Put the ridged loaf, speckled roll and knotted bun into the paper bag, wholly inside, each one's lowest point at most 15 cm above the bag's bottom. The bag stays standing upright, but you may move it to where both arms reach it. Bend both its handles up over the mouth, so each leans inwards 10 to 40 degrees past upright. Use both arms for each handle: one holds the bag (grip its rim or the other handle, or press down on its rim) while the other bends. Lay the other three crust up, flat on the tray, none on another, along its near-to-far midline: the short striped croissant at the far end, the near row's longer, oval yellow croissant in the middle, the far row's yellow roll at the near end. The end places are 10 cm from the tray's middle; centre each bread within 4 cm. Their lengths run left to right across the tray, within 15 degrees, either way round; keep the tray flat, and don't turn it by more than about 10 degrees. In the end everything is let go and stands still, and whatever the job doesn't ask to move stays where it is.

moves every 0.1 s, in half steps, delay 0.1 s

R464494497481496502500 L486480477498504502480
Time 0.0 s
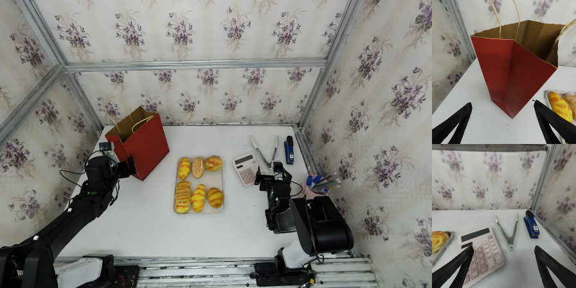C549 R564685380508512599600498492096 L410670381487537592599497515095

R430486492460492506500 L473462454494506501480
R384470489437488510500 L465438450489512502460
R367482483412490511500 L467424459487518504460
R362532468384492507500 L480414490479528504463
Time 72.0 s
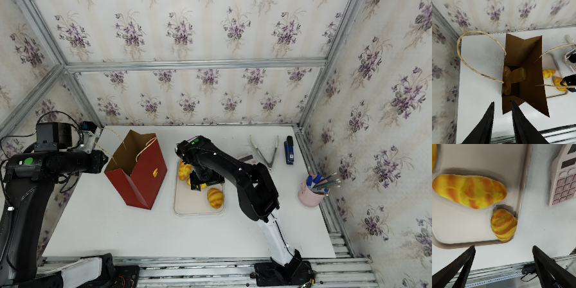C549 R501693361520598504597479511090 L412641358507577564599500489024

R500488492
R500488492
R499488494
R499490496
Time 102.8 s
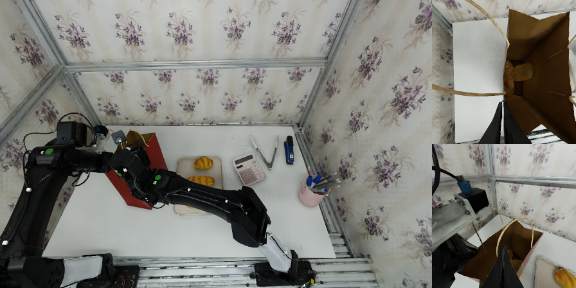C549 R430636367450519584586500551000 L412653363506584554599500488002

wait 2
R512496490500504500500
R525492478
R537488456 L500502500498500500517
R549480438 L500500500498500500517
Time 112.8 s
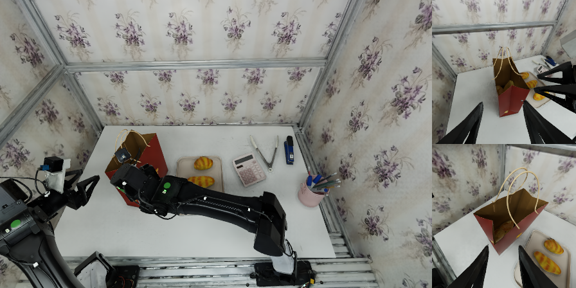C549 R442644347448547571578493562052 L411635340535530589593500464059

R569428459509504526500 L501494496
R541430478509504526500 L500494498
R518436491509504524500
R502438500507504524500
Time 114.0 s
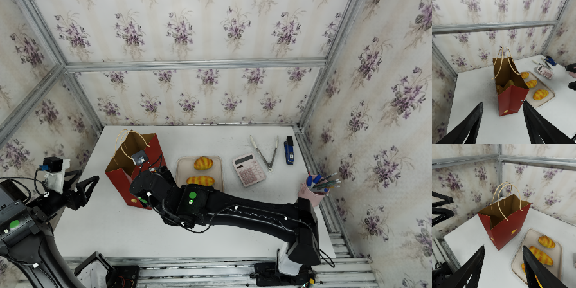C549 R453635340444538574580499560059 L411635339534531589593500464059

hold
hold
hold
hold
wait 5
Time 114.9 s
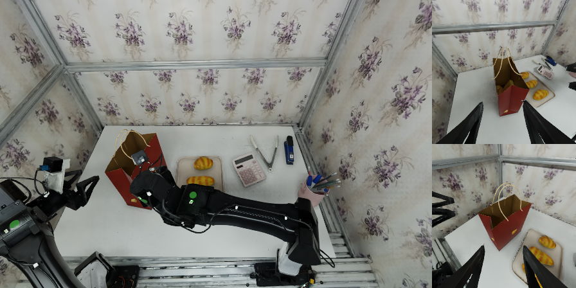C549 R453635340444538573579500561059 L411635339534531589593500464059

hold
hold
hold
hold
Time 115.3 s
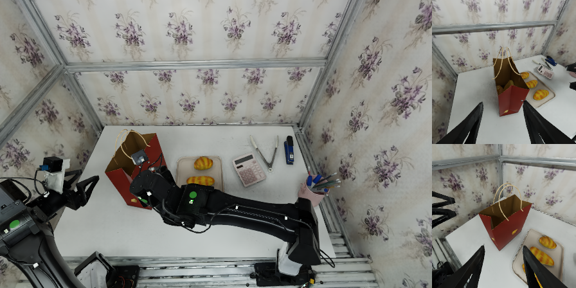C549 R453634340444538573579500561059 L411635339534531589593500464059

hold
hold
hold
hold
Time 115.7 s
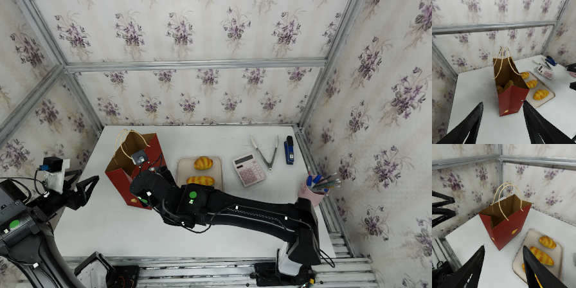C549 R453634340444538573579500561059 L411635339534531589593500464059

done
